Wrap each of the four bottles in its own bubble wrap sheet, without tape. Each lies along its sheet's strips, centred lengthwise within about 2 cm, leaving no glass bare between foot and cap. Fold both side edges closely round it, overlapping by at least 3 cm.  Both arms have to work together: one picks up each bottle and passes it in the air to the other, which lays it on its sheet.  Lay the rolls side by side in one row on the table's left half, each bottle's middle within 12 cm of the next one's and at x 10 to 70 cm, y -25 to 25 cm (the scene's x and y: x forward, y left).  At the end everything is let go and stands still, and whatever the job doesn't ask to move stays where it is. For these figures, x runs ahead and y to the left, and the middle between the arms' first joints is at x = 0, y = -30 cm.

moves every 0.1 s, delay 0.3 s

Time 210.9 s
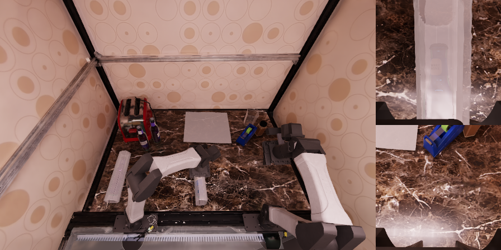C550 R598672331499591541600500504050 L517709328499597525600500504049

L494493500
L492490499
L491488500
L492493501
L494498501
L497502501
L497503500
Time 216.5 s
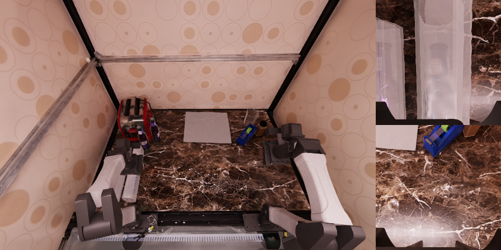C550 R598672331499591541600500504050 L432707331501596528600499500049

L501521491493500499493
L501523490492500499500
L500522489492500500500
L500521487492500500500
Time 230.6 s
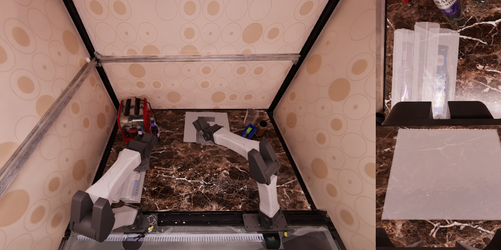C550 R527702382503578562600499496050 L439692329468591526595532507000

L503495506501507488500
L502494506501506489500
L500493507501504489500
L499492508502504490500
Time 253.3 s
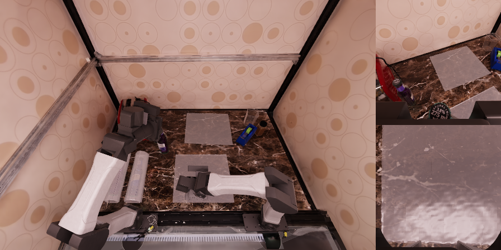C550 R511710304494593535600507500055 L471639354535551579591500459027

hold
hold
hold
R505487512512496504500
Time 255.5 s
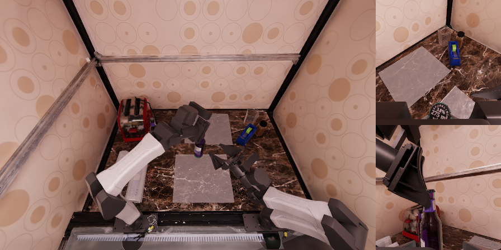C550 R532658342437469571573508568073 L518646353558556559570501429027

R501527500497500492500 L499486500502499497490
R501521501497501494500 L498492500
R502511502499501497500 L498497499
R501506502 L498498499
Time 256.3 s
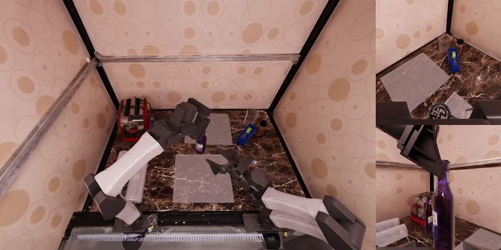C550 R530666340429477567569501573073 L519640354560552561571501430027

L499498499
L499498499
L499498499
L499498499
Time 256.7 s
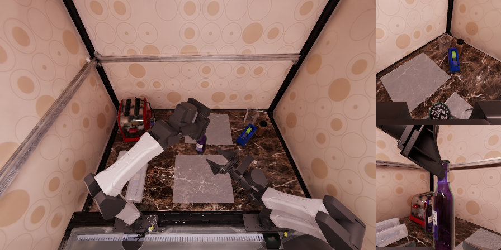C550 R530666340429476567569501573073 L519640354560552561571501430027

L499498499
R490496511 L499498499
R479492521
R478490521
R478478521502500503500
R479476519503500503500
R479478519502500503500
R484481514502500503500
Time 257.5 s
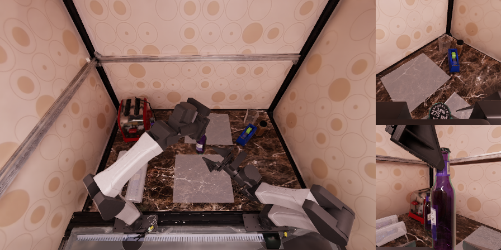C550 R526668344429480567569501573073 L518640354560551561571501430027

R486483512502500503500
R487483512502500502500
R487483511502500502500
R489484509502500502500
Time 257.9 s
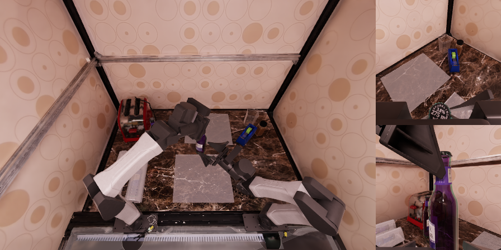C550 R521665349429479567569501573073 L518640354560551561571501430027

R490487508
R490489508
R489488509
R489487509
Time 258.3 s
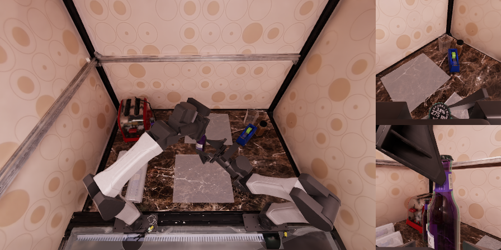C550 R518663352429478567569501573073 L518640354560551561571501430027

R491488508501500502477
R493488505501500502477
R494490503501500502489
R493488502
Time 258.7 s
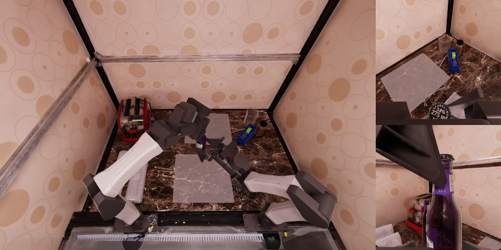C550 R516663354429478567569501573067 L518640354560551561571501430027

R493488502
R493488502
R494490501
R496495499501499501476
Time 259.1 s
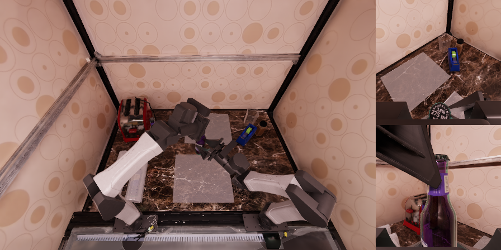C550 R517663355430478568570501571048 L518640354560552561571501430027

R497499499500499500476
R498500499500499500479
R498500499500499500480
R498500499500499500480
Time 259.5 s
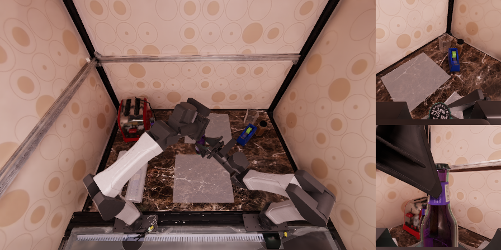C550 R516660356431476568570501571046 L518640354560552561571501430027

R498500499
R498500499
R499500499
R499500498
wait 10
L501501500500500500514
hold
hold
R503494501 L495512496496500504486
R508487505503504503490 L497520497495500505488
R508487506503504503490 L499519498495500505500
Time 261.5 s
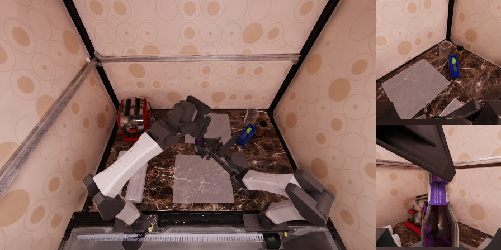C550 R514663355428480567568501573046 L519636355562546563571501430041

R508486506503505504490 L500519498495501504500
R507488505502504503490 L502515500497500503500
R506490505502504502490 L502514501497500503500
R505492503501503502490 L501514501497500503500
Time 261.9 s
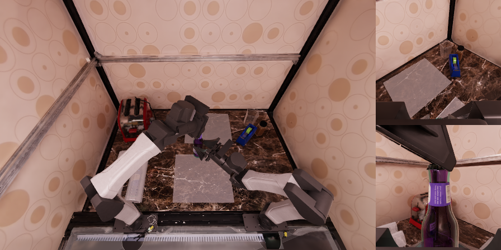C550 R513663354427480565566501575046 L518636354561548563572501430029

R504492502 L502512501498500502527
R503493501 L501510501498500502527
R501495501 L501505501499500501515
hold
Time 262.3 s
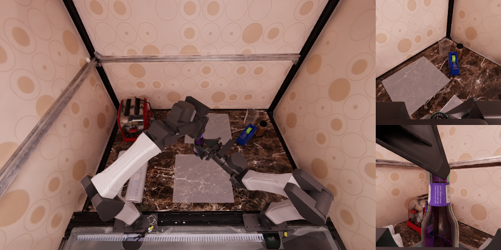C550 R514662354429478567568501573046 L518637354561549562571500430035

hold
hold
hold
L489485489
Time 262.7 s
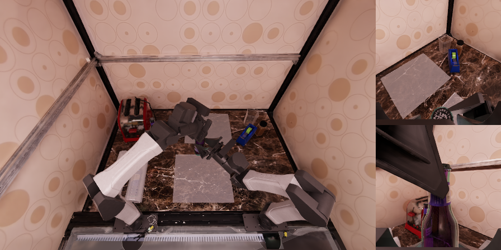C550 R515661355430477567569501572046 L518640354560551561571500430056

L479473478
L471465472501498498500
L469452470504496495500
L466470469500490496500
L466496471495486498500
R500508495491503495490 L466522473489482501500
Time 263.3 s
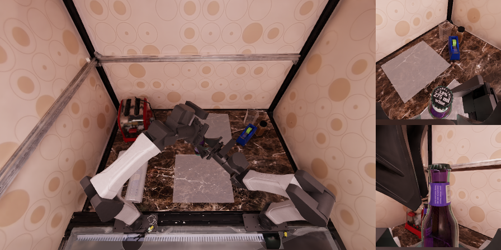C550 R515661355430477567569501572046 L512642348556560557571500430056

R501517491482507491490 L465541474485480504500
R504516487477511492490 L467545475484479505506
R503504485478514496490 L467543475485478504506
R504498488479516497490 L467540474486478503506
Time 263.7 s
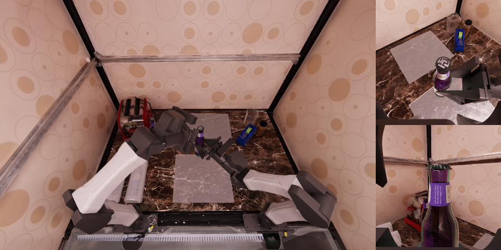C550 R515666354430488570570502571046 L501643337547566558580497440056

R505499490478518497490 L467539474486478503500
R505504490477518497490 L467540474486479503500
R504507489477519497490 L468541475486478504500
R501511489476518496490 L467542474486478504505
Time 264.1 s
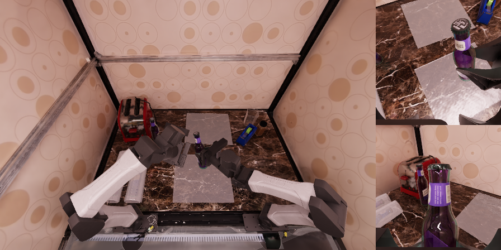C550 R517675348439523576579508561046 L490662328527582550591495458063

R499516490475518495490 L467542476486478504505
R498524489474518493490 L467542476486478504505
R498527487474518492490 L469543475486478504500
R496528486474517492490 L481527483491485501500
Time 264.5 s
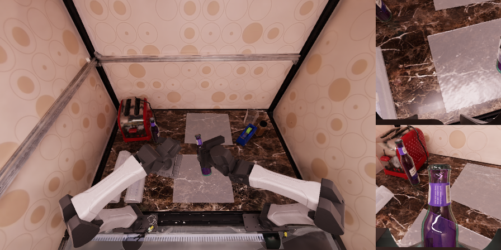C550 R520678343456551574589512545045 L479678318510592537597498478067

R496527485474517492490 L493510491496491498500
R495528483473516492490 L501497499500495496500
R496531482472516491490 L501496500501497496500
R497533480471516491490 L501496500501498496500
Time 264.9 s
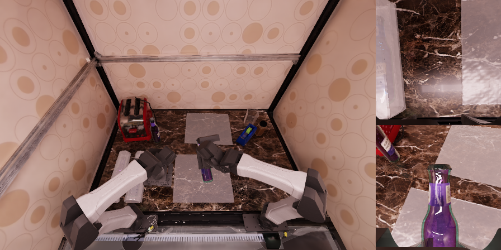C550 R522685339476576561596510526045 L469691311496597524600505496070

R500535480470516490490 L501496500501499497500
R500527485478512493490 L501497499
R499519489487507496490
R500511490492503498490
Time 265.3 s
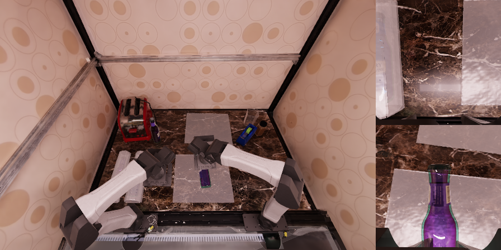C550 R522692333494592539600503509045 L469691311497597524600503499070

R503509491494502497490
R504511491494501496490
R506512491495501495490
R504511493496500496490
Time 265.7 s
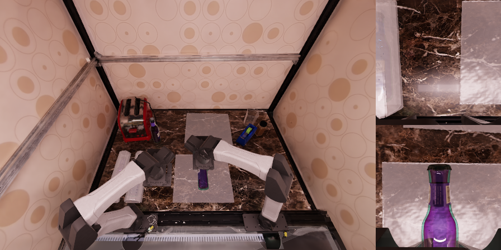C550 R520694332498596529600502501045 L469691311498597524600502499070

R503508495497500498490
R502506496
R502504496
R503504497
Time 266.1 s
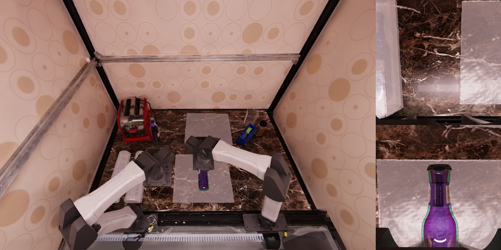C550 R521696331500596526600500500045 L469691311499597524600502499070

R503504497
R503504498
R503504498
R503503498
R502502499
hold
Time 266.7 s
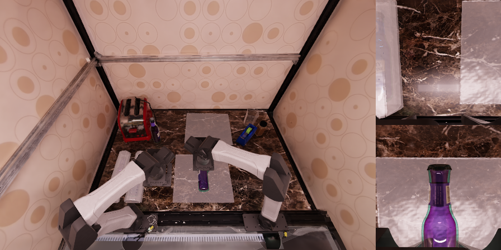C550 R521697331501597525600499500045 L469691311498597524600502499070

hold
hold
hold
R500512502
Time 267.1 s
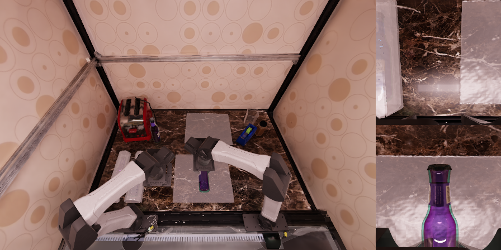C550 R522697330502597525600498500045 L469691311498597524600502499070

R500524503
R502521502
R504521502
R502519504
R501520505
R503517503
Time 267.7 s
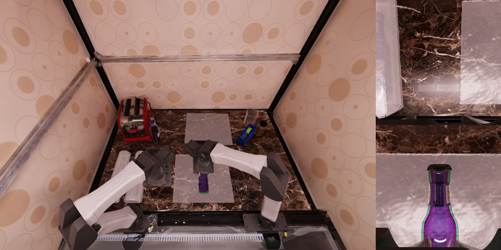C550 R522703330501597525600499500045 L469691311498597524600502499070

R503514502
R502511503
R502509503
R502509503
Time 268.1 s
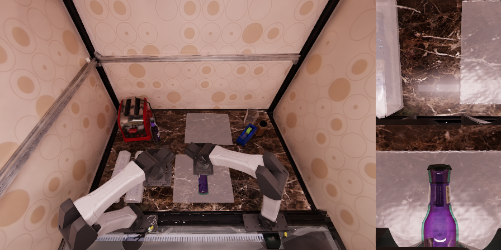C550 R522709331501597525600499499045 L469691311498597524600502499070

R502509503
R501510503
R502509502
R502506502
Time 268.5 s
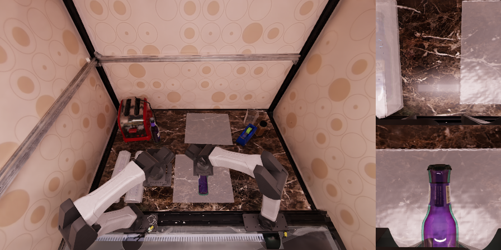C550 R522712331501597525600499499045 L469691311498597524600502499070

R502504502
R501502503
R502502503
R501502503
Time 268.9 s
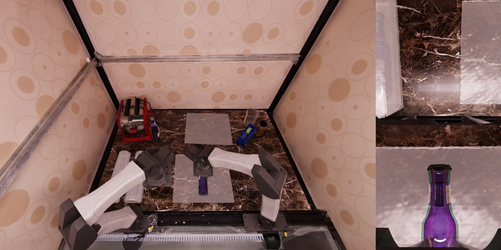C550 R522714331501597525600499499045 L469691311498597524600502499070

R501502503
R501502502
R501502502500500499523
R501502502501500499523
R501501502501500499520
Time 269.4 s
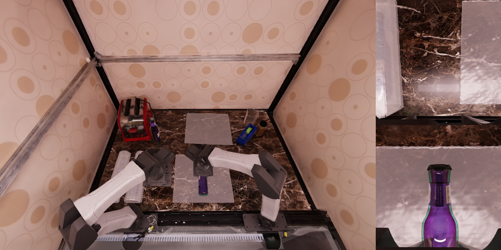C550 R522714331500597524600500500045 L469691311498597524600502499070

R501501501
R502501501
R502501501
R502501500
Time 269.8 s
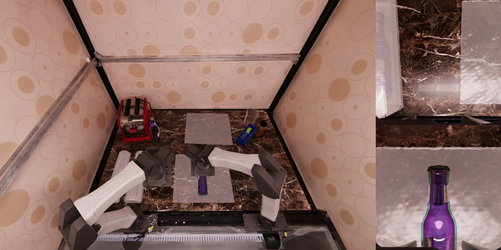C550 R522715331500597524600500500069 L469691311498597524600502499070

hold
hold
hold
hold
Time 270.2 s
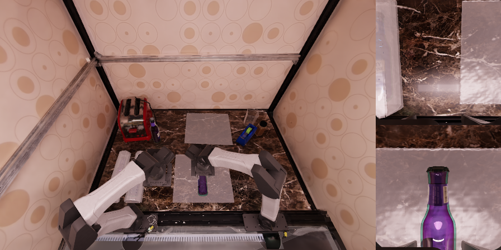C550 R522715332500597525600499500068 L469691311498597524600502499070

hold
R499491500501500502500
R498481500503500505500
R500470502504500506500
R502458503505500507500
R513457507504500506500
R521460512503500505500
R529471515502500503500 L514506503
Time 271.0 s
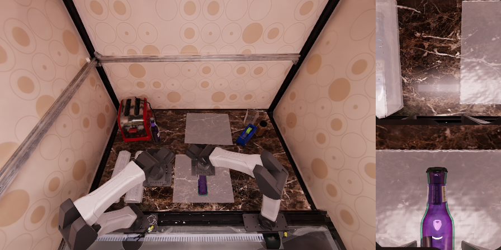C550 R523712331500597526600500500068 L469691311498597524600502499070

R533480514500499502500 L527512504
R532488510499497501500 L534515506
R535495505497497500500 L537517506
R535498504497496500500 L539516508501497500500
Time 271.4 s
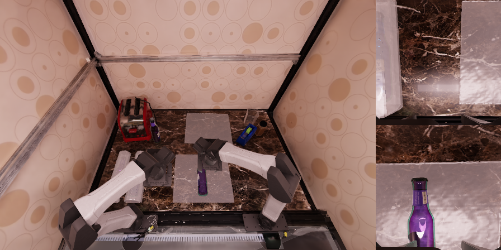C550 R531704336500596528600501498068 L471691311499597524600501499070

R532497503498496501500 L538515508502497500500
R522504502499496502500 L536518507502497501500
R513512501500496503500 L537521507502497501500
R506512498499497503500 L529519507
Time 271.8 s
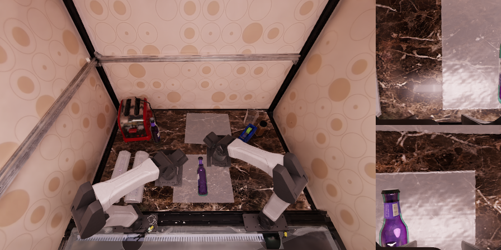C550 R544704340504597525600496497068 L483697312500597523600501498070

R503517496499497503500 L519525505501498501500
R499520497500498504500 L512529504502499500500
R500518495498499503500 L506528500
R500514494497499502500 L496532493498500504500
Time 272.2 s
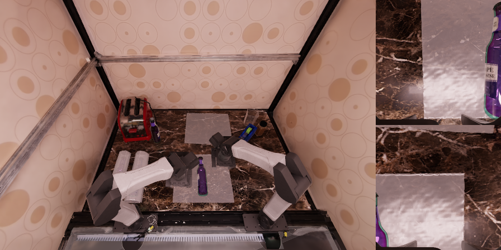C550 R549709341505597525600496498068 L493703314500597523600500499070

R498511496498499502500 L494532493498500504500
R498511496498499502500 L494531494498500504500
R499509495498499502500 L493527493498500505500
R499510495498499502500 L493525493498500505500
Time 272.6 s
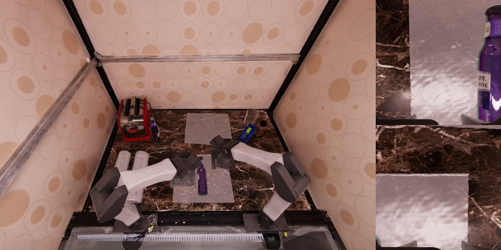C550 R550714341503596526600497499068 L497708316505596526600495500070

R498510496498499502500 L494523493498500504500
R498511496497499502500 L493523493498500504500
R498508495497499502500 L493522493498500505500
R499505495498500502500 L493522493498500505500
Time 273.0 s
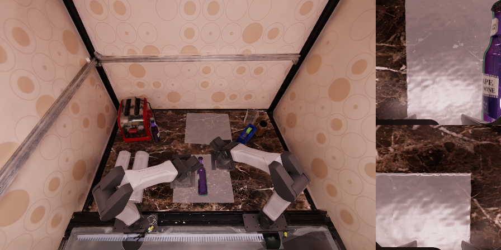C550 R550717341503596527600497499068 L497712316505596526600495500070

R499504495498500502500 L493522493498500505500
R499504495498500502500 L492519492498500505500
R499504495498500502500 L492517492498500505500
R498504495498500502500 L493515493498501504500
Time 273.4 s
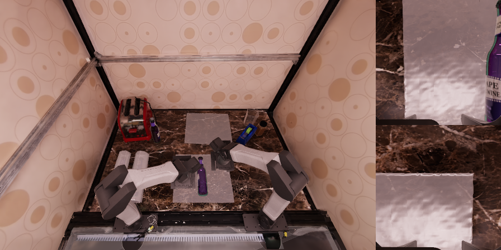C550 R550718341503596526600497500068 L498715317505596526600495501070

R499504495 L493514493499501504500
R499504495 L493514493498501504500
R499504495 L493514493498501504500
R499504495 L494511494499501504500
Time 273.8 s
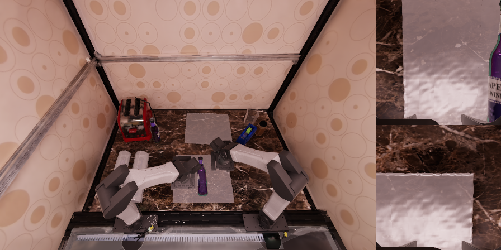C550 R550718341503596526600497500068 L498716316504596526600495501070

R499504495 L497506497
R499504495 L497505497
R499504495 L497505497
R499504495 L497505497
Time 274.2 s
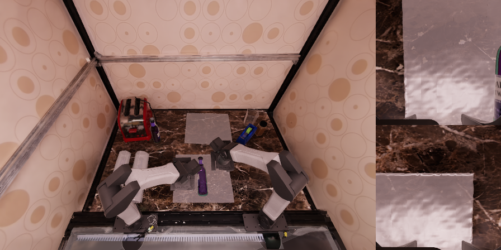C550 R550718341503596526600497500068 L497719315502597526600498500070

R499504495 L497505497
R499504495 L497505497
R499504495 L497505497
R499504495 L497505497
R499504495 L497505497
R499504495 L497505498
R499504495 L497505497
R494504495498500502492 L502505497498499501489
R489504495498500502492 L505505497498499501489
R489503495 L509504498498499500495
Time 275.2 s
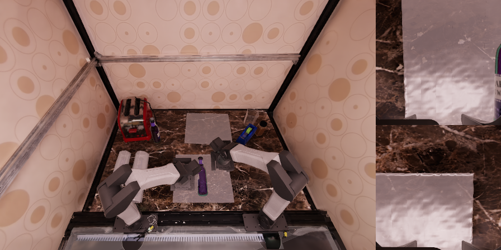C550 R550718341503596526600497500068 L497719315502596526600498499070

R489503496498500500488 L510504498498499500489
R487503496498500500488 L510504498498499500485
R487503496498500500479 L510504498498499499479
R491503496498501500490 L509504498498499500491
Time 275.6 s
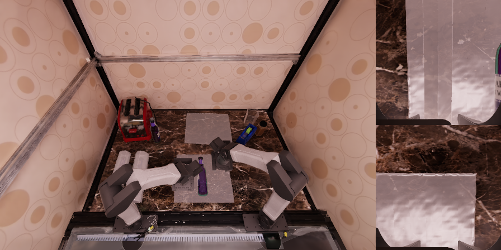C550 R549718341501597526600499500054 L497719315500596527600500499055

R489503496498501501478 L509504498498499500477
R491503497498501500491 L508504498497499500491
R489503497498501501479 L509504498497499500478
R489503497498501501490 L505505498497499502490
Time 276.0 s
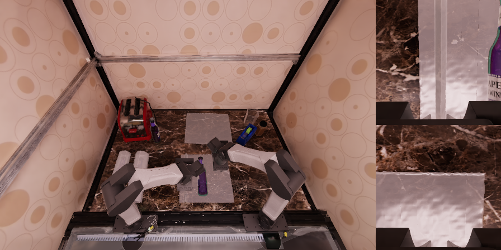C550 R546718341501597526600499501023 L499719315501596527600499499023

R490503497 L503505498
R491503497 L503505498
R491503497 L503505498
R492503497 L503505498
